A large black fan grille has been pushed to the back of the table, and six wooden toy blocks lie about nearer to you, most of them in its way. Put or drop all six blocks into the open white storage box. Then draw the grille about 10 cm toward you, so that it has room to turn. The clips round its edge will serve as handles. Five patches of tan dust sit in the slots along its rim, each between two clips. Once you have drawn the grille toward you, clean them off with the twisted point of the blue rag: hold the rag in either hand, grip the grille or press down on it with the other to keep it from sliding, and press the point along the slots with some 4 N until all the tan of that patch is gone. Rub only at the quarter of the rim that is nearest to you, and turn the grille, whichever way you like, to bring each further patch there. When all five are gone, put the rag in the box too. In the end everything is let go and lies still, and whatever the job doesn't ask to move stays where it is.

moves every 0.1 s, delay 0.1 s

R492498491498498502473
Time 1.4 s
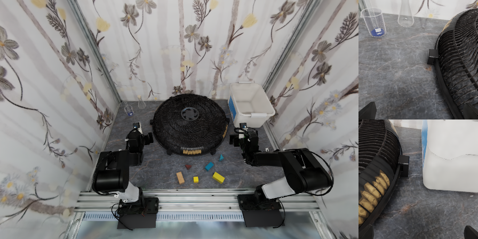C551 R593698383507544590599488498095 L442695383496542590600494507094

R484495481495497504473
R476493471493496506485
R471492466492495507500
R472499463488496507500
R484508471488499504500
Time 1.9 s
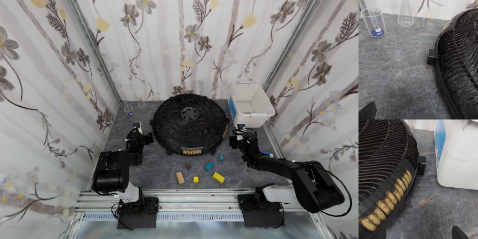C551 R583693375497547588600494507068 L442695382496542590600494507094

R485510471487500503500
R482508470488500503500
R474501466488498504500
R482496477493500504500
R483496479492502503500
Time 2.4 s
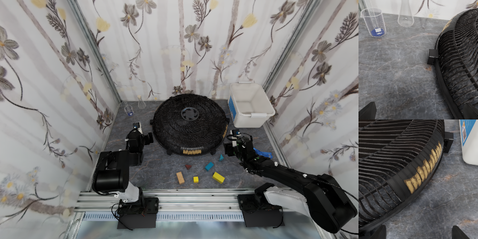C551 R574697364489558581599499514068 L442695382496542590600494507094

R480496478492502503500
R471494473491500503500
R481491482495502503500
R483492482494503503500
R480494480494503502500
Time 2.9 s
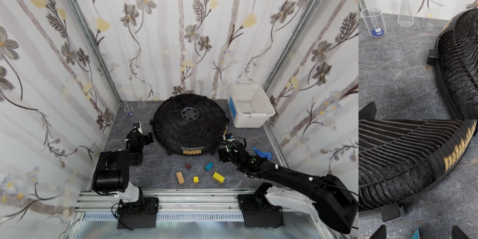C551 R563698354485567572598503518068 L442695382496542590600494507094

R471494475493501502500
R479494484495502502500
R482497484495504500500
R479498482494503500500
R469497476494501500500
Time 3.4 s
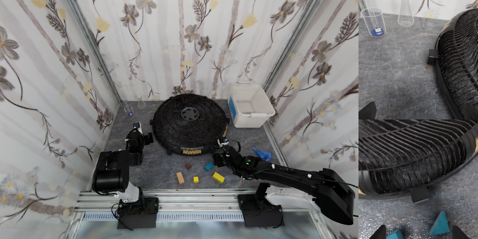C551 R553698345481573566597506522068 L442695382496542590600494507094

R478495485496503500500
R479496486496504500500
R477497485496504499500
R468498479495501498500
R477497486497502499500
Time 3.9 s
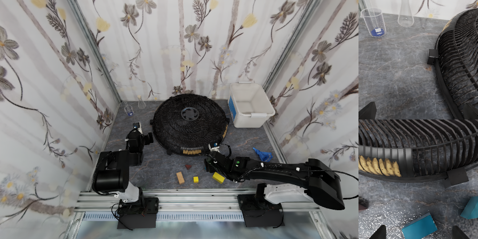C551 R539700336480579558597506525068 L442695382496542590600494507094

R478497487498503498500
R476498486498503497500
R466499481497501497500
R476498487498501498500
R478498488499502497500
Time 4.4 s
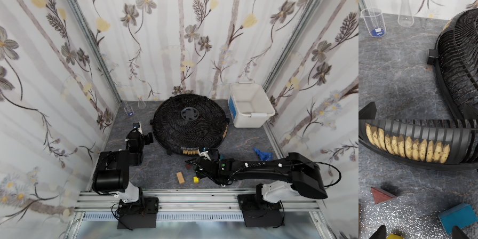C551 R528701330480582554596505527068 L442695382496542590600494507094

R476498486499501496500
R465500482498500495500
R476499487499501496500
R479499489500501496500
R482499489500501495500
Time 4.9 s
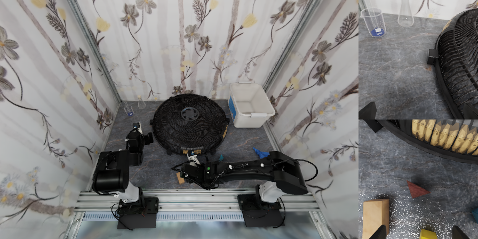C551 R515702324482585550596503529068 L442695382496542590600494507094

R477499488500500495500
R479499490501500496500
R486499492501501496500
R493498495501501496500
R494498497502501496500
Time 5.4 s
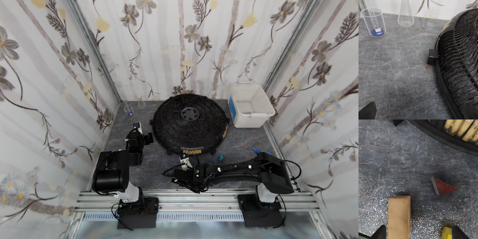C551 R506703320483586548595501531068 L442695382496542590600494507094

R495498497502501496500
R493498497502501497500
R493498497502501497500
R494498497502501497500
R494498497502501497500
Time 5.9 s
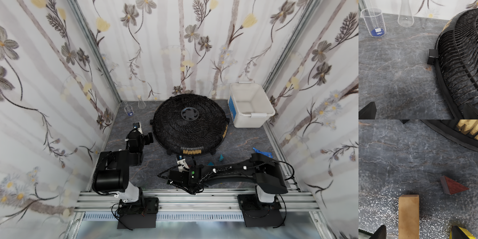C551 R503703319484586548595500532068 L442695382496542590600494507094

R495498498502501497500
R498498499502501497500
R500498500503501497500
R502498500503501497500
R501498501503501498500
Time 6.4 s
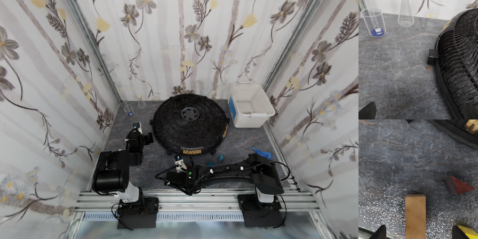C551 R501703318485587547595499532068 L442695382496542590600494507094

R501497501503501498500
R501497502503501498500
R501497502
R501499501
hold
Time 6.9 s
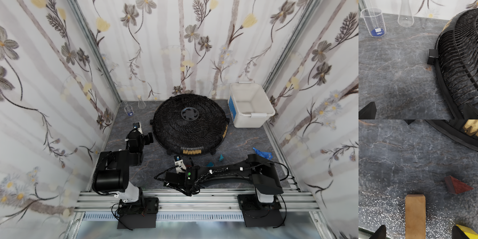C551 R501702318486586549595497531068 L442695382496542590600494507094

hold
hold
hold
hold
R498511498499499501500
R497522497499498501500
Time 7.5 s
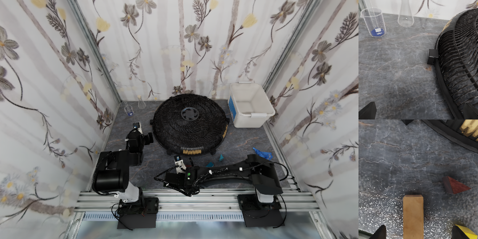C551 R501703318487586550595496531068 L442695382496542590600494507094

R497530498
R500535499
R500530501
R499524502
R499516502
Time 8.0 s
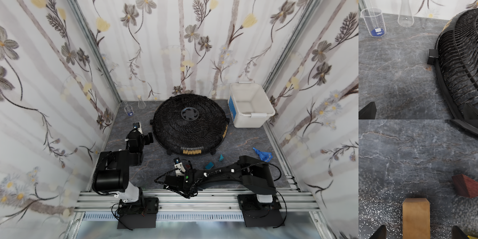C551 R500711318487586550595496531068 L442695382496542590600494507094

R500513502
R502510501499498499460
R504510501499498498460
R506509501499498498460
R506508501499498498471
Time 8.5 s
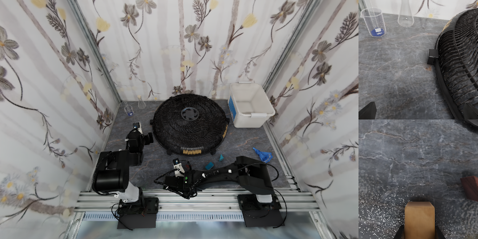C551 R499713318485585550595498531029 L442695382496542590600494507094

R506508501499498498472
R507508501499498498472
R507508500499499497472
R507499498498499497490
R507490498498500497490
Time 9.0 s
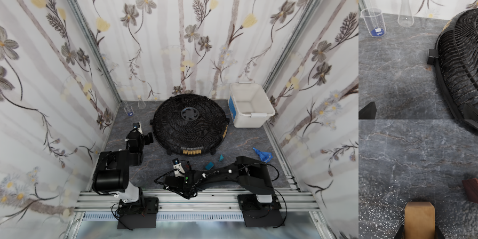C551 R498713318484585551594499533028 L442695382496542590600494507094

R507471498497506499490
R506453498496511502490
R501436499496516507490
R500426499496519510490
R503434499496517509490
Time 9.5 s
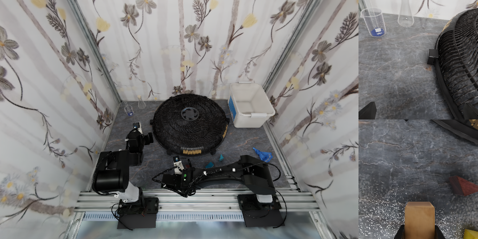C551 R498701318489586550597500523028 L442695382496542590600494507094

R508448500497515506490
R511468500497511503490
R511480500498507501490
R508484500499504502490
R503484500499503503490
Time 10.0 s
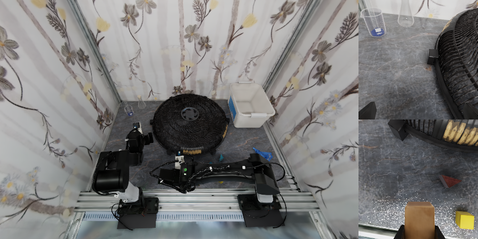C551 R500692318492587549599502512028 L442695382496542590600494507094

R501484500499502504490
R500484501500502505490
R499484500500501505490
R498487500500501504490
R498493500
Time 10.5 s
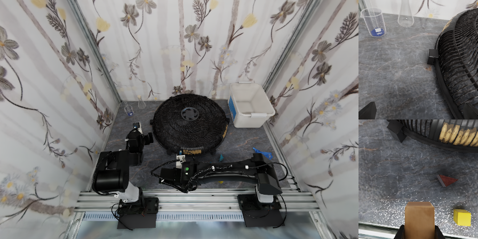C551 R500688318490586550599506510028 L442695382496542590600494507094

hold
R500503500
R500503500
R500503500
R500503500
R500503500
R500503500
R500503500
R500503500
R500503500
R500503500
R500503500
R500502500
R500503500
R500502500
R500502500
R500502503
R501500511499501500490
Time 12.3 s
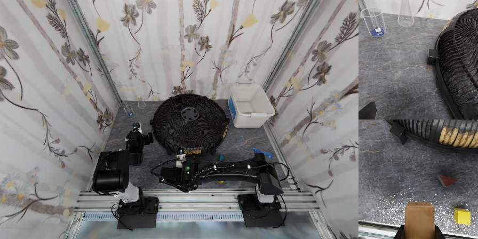C551 R500688318490586550599506509028 L442695382496542590600494507094

R502498522499502501490
R503496538498504501490
R505494551498505502490
R507491562498505503490
R511488571498505504490
